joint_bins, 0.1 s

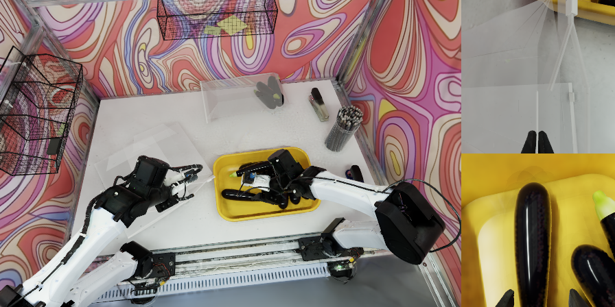R joints 35 73 31 -16 -24 -35, 194 -83 52, 16 61 -78, 97 -23 2, 45. L joints -35 51 44 -50 -5 38, 204 183 142, 48 -23 -85, -85 -37 -38, 1. Camera -114 14 865, 50 -3 -86, -10 -99 -3

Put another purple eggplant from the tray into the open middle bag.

128 130 127 131 128 129 129 135 141 145 119 137 130 0
